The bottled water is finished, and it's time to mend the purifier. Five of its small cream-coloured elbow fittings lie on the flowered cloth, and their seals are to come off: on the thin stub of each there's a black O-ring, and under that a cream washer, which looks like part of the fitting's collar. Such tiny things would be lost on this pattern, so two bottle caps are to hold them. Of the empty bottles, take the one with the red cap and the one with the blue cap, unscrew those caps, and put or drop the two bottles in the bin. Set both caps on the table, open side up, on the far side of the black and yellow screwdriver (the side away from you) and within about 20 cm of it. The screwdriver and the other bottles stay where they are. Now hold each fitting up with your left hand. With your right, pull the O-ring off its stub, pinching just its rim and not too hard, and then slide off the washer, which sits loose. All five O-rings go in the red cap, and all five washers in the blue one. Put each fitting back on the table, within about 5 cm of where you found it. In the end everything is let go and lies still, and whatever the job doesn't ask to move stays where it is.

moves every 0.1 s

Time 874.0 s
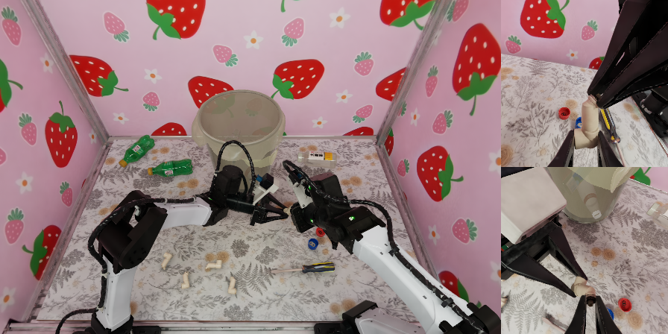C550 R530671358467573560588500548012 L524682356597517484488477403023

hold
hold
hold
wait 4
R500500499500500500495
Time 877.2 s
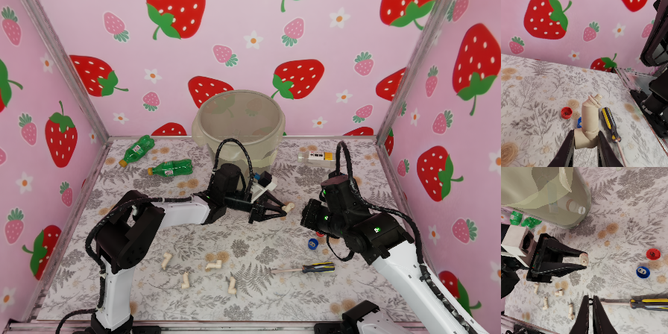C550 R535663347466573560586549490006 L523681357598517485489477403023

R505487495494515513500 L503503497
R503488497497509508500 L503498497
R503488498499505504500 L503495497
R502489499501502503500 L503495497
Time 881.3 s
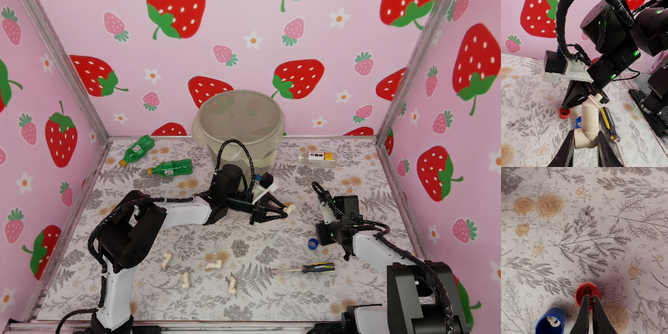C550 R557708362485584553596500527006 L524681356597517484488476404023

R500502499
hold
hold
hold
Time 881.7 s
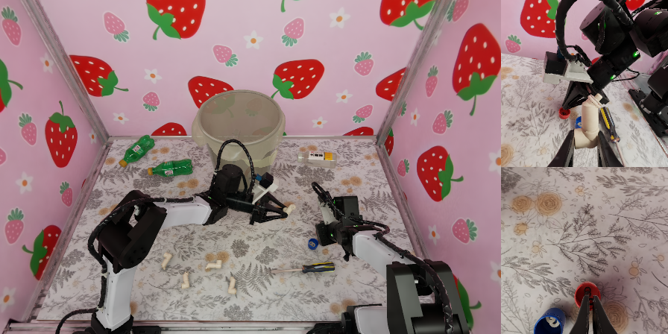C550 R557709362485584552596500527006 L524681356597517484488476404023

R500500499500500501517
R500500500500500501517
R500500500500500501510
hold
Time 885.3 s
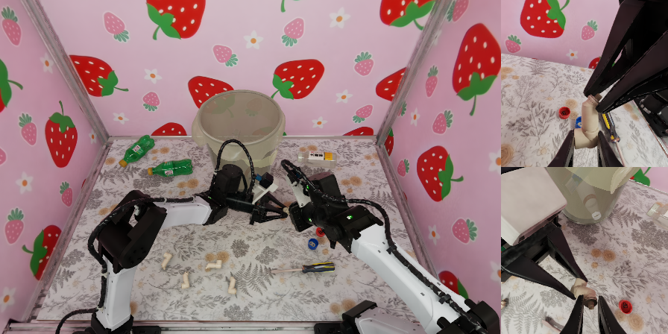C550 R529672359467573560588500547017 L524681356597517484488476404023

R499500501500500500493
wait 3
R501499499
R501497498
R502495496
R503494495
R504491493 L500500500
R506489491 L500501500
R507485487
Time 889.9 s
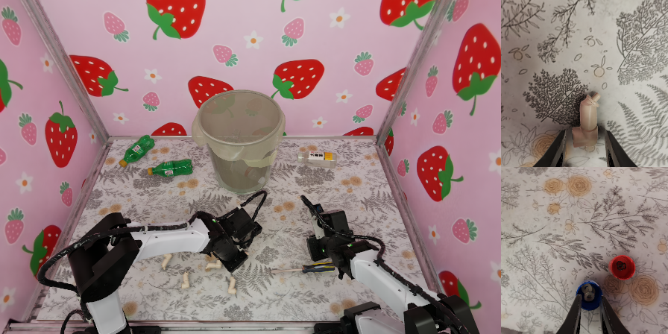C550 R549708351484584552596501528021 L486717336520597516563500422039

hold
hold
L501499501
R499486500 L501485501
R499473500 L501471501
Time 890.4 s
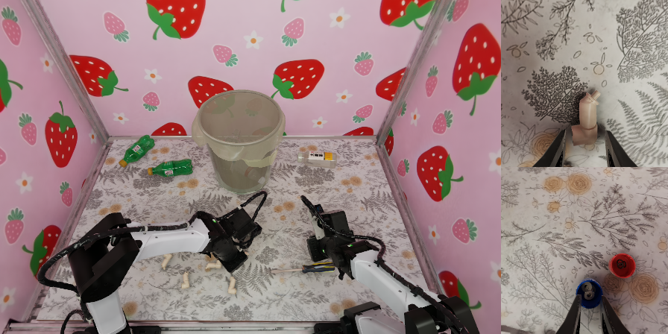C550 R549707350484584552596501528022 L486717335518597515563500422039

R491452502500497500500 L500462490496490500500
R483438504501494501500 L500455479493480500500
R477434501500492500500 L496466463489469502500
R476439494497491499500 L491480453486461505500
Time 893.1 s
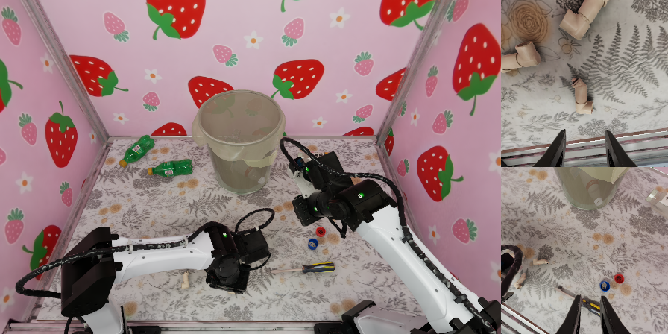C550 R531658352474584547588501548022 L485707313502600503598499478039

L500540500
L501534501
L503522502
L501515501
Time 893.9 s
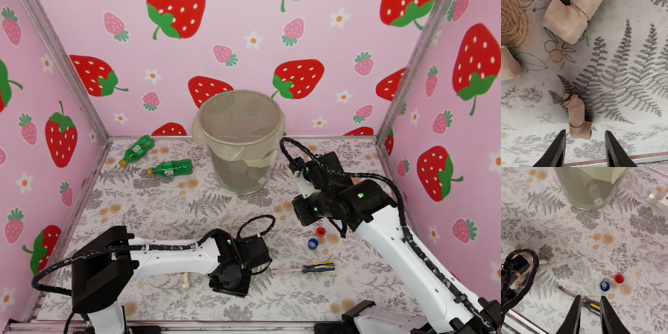C550 R531658352474584547588501548022 L486715314502600503598499479039

L496511499
L497507499
L499502500
hold
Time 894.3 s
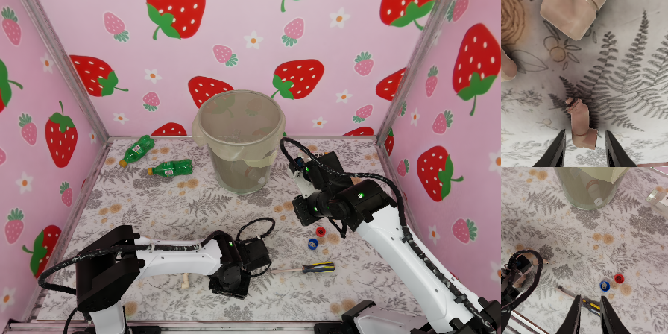C550 R531658352474584547588501548022 L485717313500600502598501479039

hold
hold
R500500500501500501490 L500500500500500500473
R500500500501500500490 L500500500500500500473
R500501500500500500494 L500500500500500500486
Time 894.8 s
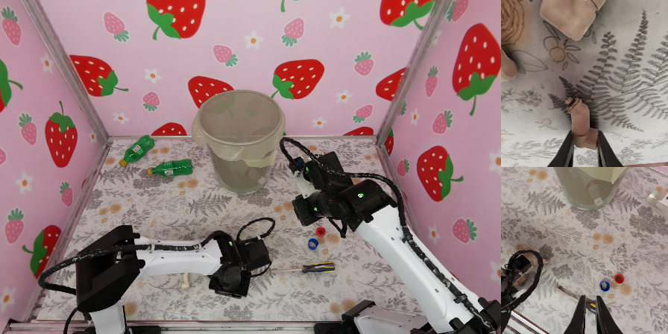C550 R531658352474584547588501548012 L485717313500600502598501479023

L499500500500500500491
L499500500500500500491
L499500500500500500491
L500483501
L500465501
L508453511503512490490
L520445523507524479490
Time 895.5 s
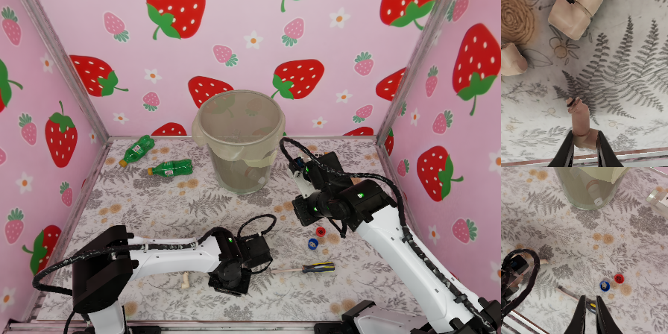C550 R531658352474584547588501548012 L485711314502600503597499475023

L526451531510535471490
L532461538513542467490
L537470539519546467490
L539474537525549467490
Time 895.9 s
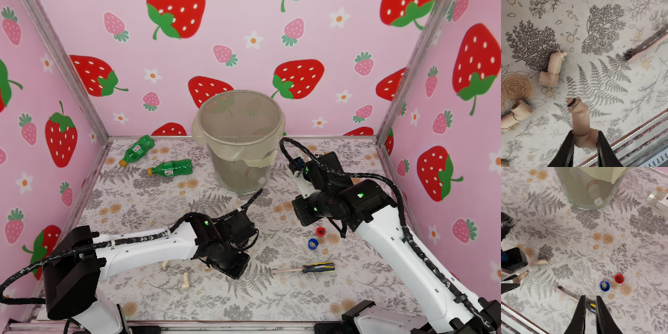C550 R531658352474584547588501548012 L490702323529595507580479444023

L543470537531549467490
L546464540536549465490
L547459542542546466490
L546456542546544466490
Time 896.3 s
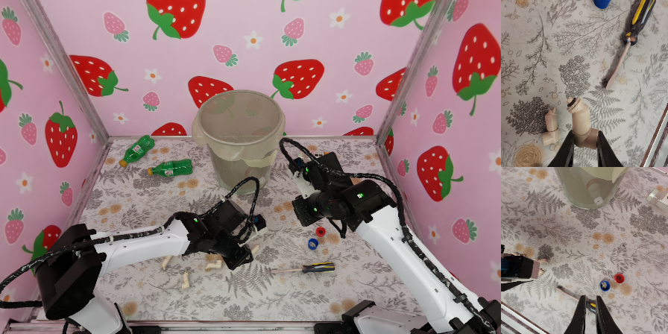C550 R531659352474584547588501548012 L498700333556582510544481412023

L546454541550542468490
L545452542553540468490
L544453542557537471490
L541456540559534474490
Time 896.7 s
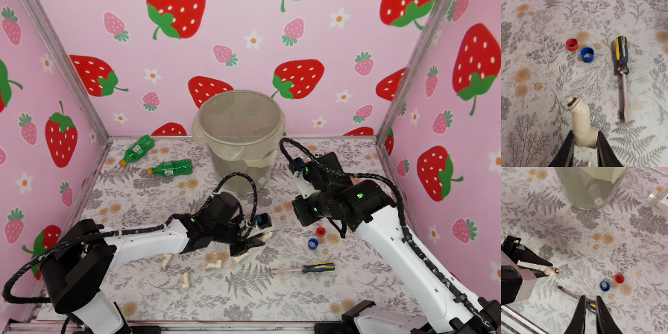C550 R531659352474584547588501548012 L508695343578561516509514401023

L539455538562531476490
L537451538564529475490
L534450537566525477490
L532448537568522478490
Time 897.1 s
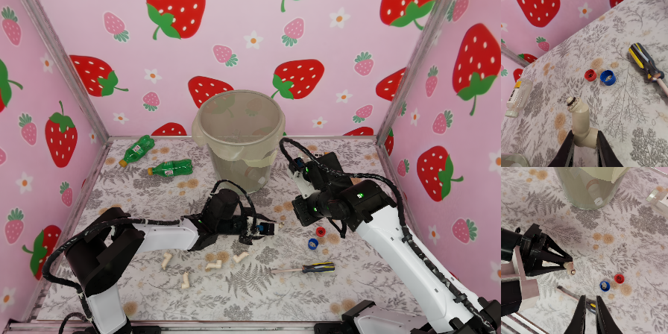C550 R531659352474584547588501548012 L516694352589542517492553415022

R501506503 L530445534566518479490
R502512507 L529440533565516479490
R500516509 L523440527556513481490
R498515512 L518444521547511483490
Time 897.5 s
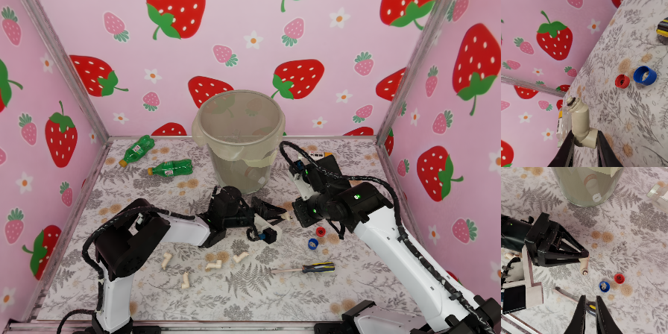C550 R532662353475585547588500547012 L524691361596522518489587452022

R495511511 L510452513534507486490
R494509510 L506459509524505489490
R496506508 L503466506517504491490
R497504506 L503469506513503492490
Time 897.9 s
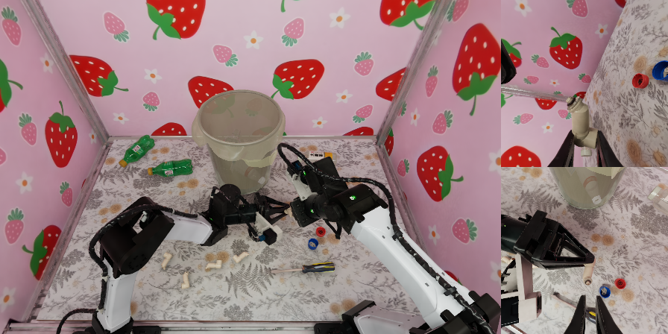C550 R531665355474584548588500547012 L526686363598514516492595471022

R498503504 L502470507511502492490
R499504503 L502471507511502492490
R499504502 L501475506509501493490
R499504502 L501483504506501495490
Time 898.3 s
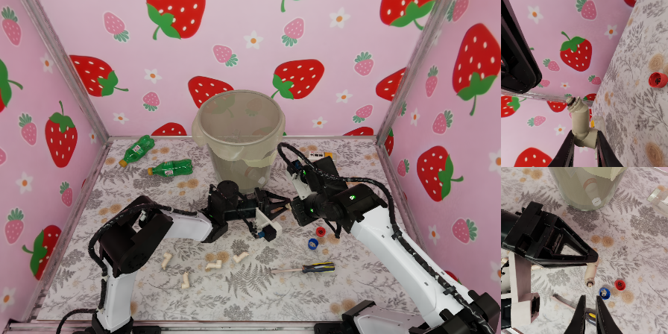C550 R531665355474583549588500547012 L526680365599507515497597478022

R499504501 L501491501503501497490
R499502500 L501497500
hold
L500503501
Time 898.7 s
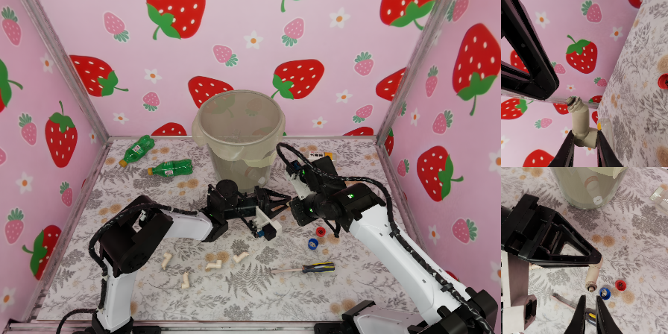C550 R530666356474584548588500548012 L527678365599504514499598481022

L500503501
L500502501
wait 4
R501504501
R501508503
R500509504
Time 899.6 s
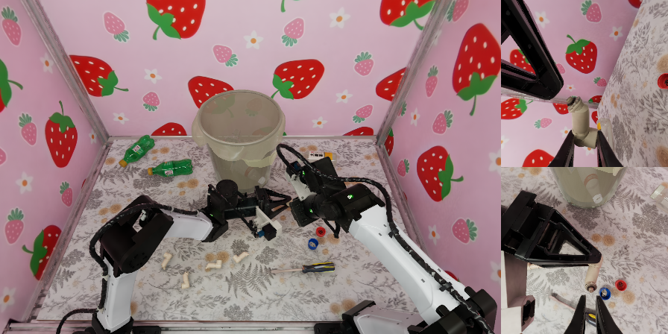C550 R531667356474584547588500547012 L527678365599504514499598481022

R499507504 L499502500
R498502504
R499501503
R499500502
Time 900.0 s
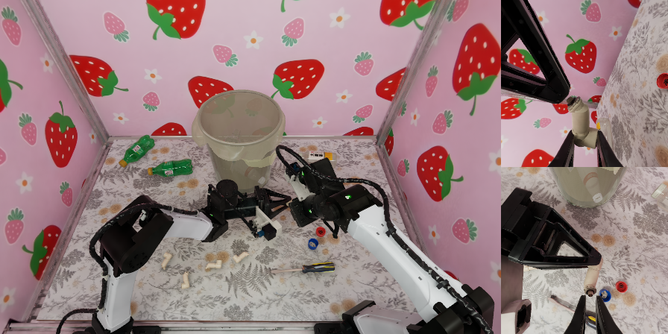C550 R531668356474584547588500548012 L527678365599504514498598480022

hold
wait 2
R500501501
R500502501
R499503502
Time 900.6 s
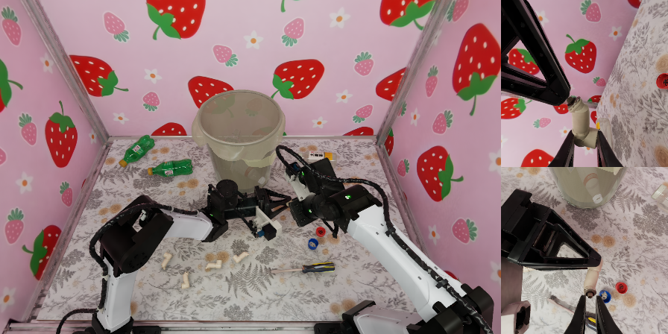C550 R530669357474584547588500548012 L527678365599504514498598480022

R499504503
R498505504
R498505504
R498504503
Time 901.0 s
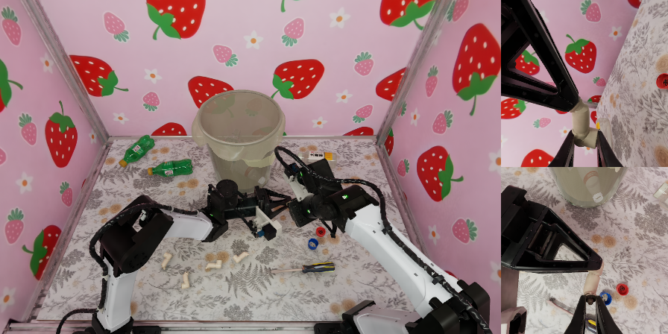C550 R530671358474584547588500548012 L527678365599505514498598480022

R499503503
R499501502
R499501502
hold
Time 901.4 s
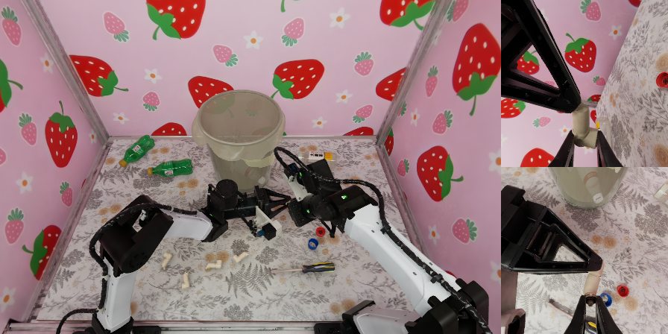C550 R530671358474584547588500548012 L527679365599505515498598480022

hold
hold
hold
L501499499
L501499499
L501499499
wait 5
R500500500500500500495
R501500500500500500495
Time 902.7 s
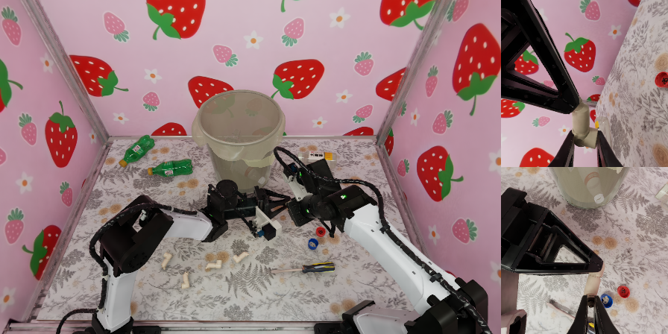C550 R529671358473584547588501548008 L526679365599505515498598479022

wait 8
R501498498
R501496497
R503492495500502501500
R504488492499504502500
R506483489498508505500
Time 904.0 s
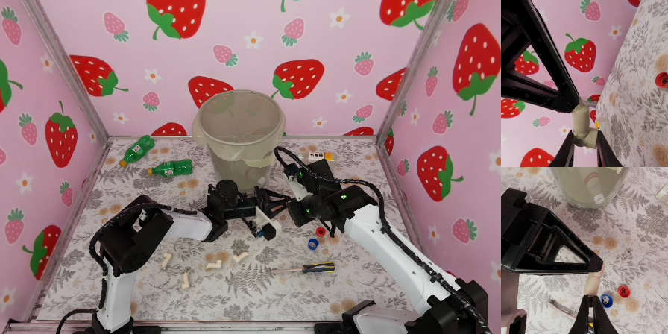C550 R530671358473584547588502548007 L527679365599505515498598480022

R508478486496512508500
R509474484494518511500
R510471484493522513500 L499503503
R510471484492527516500 L498504504498498502490
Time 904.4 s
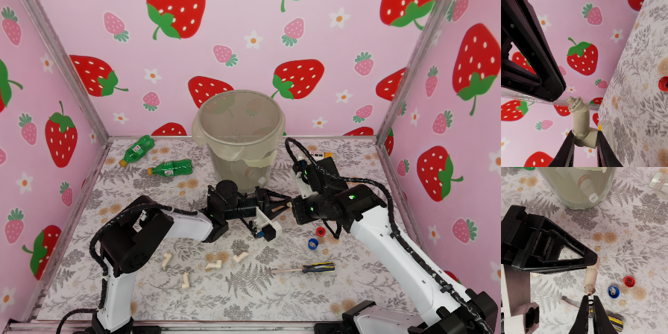C550 R532666355472584547593512533007 L527678364599503513499598481022

R509474484490530518500 L498504504498498502490
R508478484489532519500 L499503503
R508479485488534520500 L499501503
R507480486489533520500 L499499502
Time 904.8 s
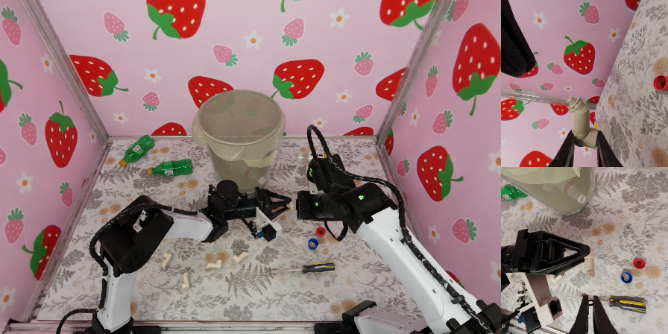C550 R534662351472583547595530503007 L527679364599505514498598479022

R506481487489533520500 L499498502
R505483489491529518500 L500497501
R505485490492526516500 L500497500
R504487492495518511500 L500497500
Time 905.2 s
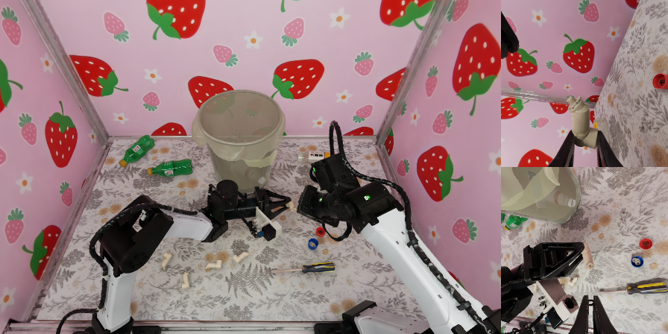C550 R535660349472583548588542478007 L527679365599506514497598479022

R503488493497511507500 L500497500
R502489495499506504500 L500497500
R502489495500504502500 L501497499
R502490495501503502500 L500497500
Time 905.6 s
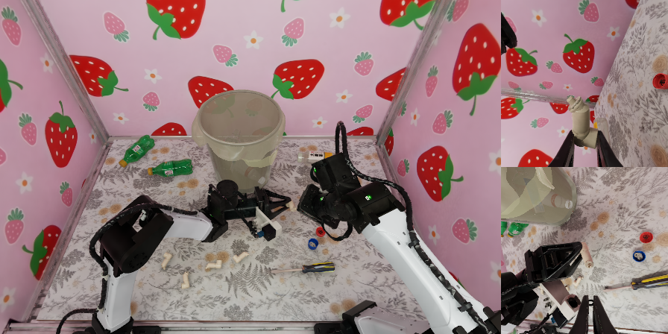C550 R535659348472584547583546469007 L527679365599506514497598479022

R502490496 L500497500
R502492496 L500497500
R501494497 L500497500
R500498499 L500497500
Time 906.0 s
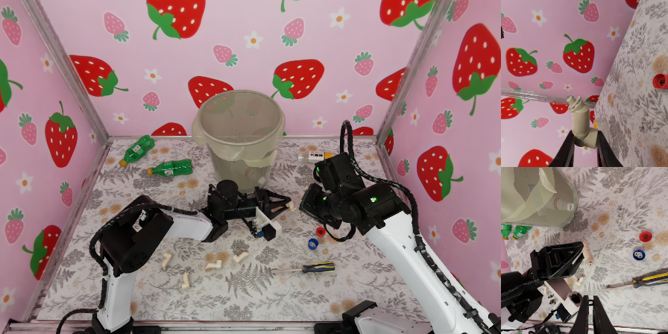C550 R536657347472582549582547468007 L527679365599506514497598479022

L500497500
L500497500
L500497500
L500498500
L500497500
L500498500
L500498500
L500498500
L500498500
L500498500
L500498500
L500498500
L500498500
L500498500
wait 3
R505509503501496496500
R510519505503492493500
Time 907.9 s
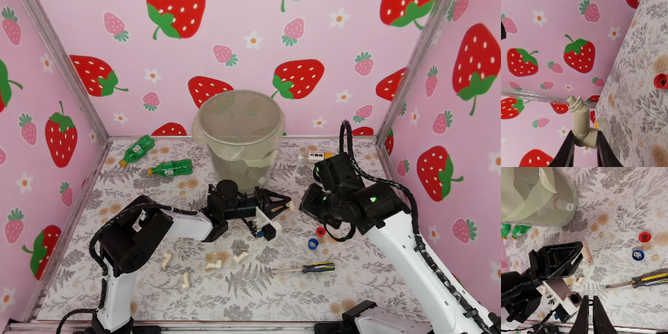C550 R536657347472583549583547468007 L527679365599505514498598479022

R518537510505486488500
R523550514506482485500
R523552517509477483500
R520549520512474483500
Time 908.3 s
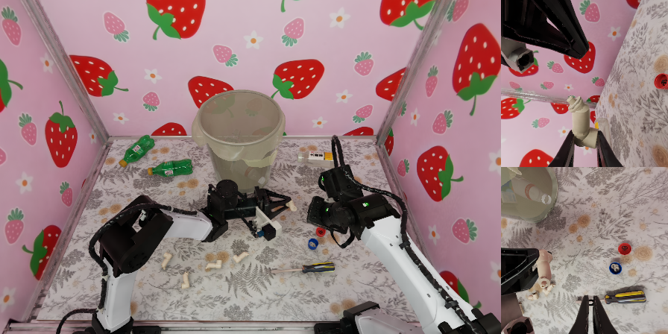C550 R545675351480587545593531481007 L527679365599505514498598479022

R519546522513472484500
R519546524514472484500
R519546526514472483500
R518549526513472483500
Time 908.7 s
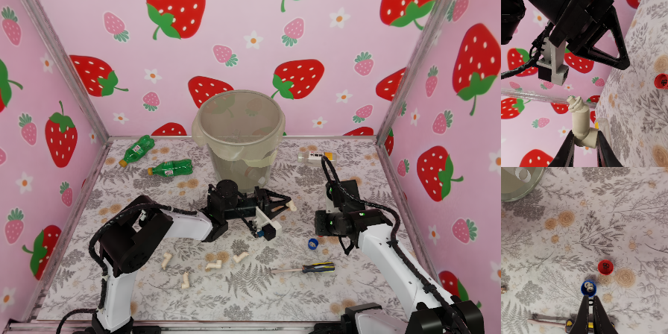C550 R553692356485587547599514506007 L527679365599505514498598479022

R514547523512475486507
R510543521512479489500
R503532516510485494500
R499523513509490497500
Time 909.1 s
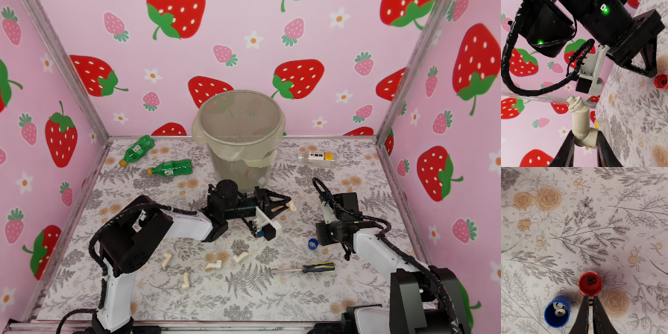C550 R557707360487587548597502524007 L527679365599505514498598479022

R497510510507495500500
R497503507506497501500
R498501503503498502500
R498502500
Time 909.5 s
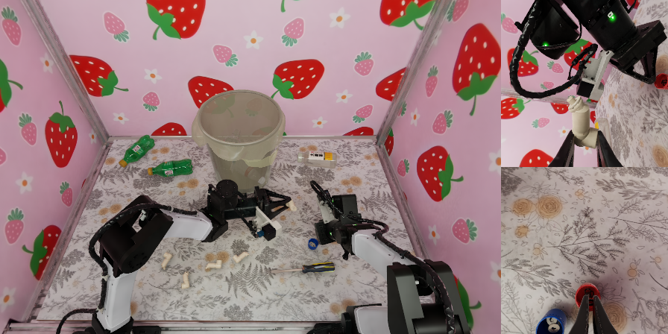C550 R556708363486584553596499527007 L527679365599505514498598479022

R498504497
R498505496
R499505496
R500504497
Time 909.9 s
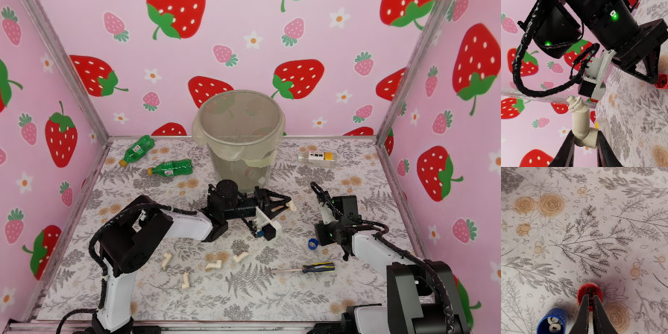C550 R556709362485584552596500528007 L527679365599505514498598479022

hold
hold
hold
hold
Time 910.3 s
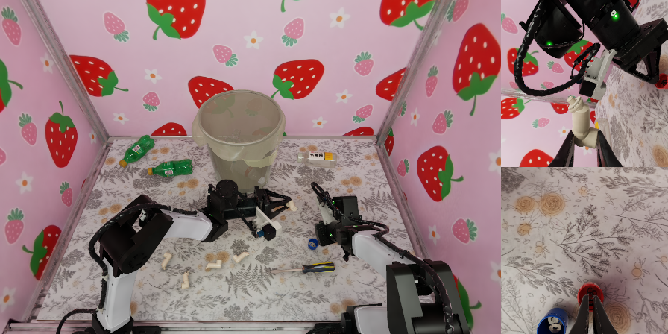C550 R556709362484584552596501528007 L527679365599505514498598479022

hold
R500500500500501500516
R500500500500500500516
R500500500500500500510
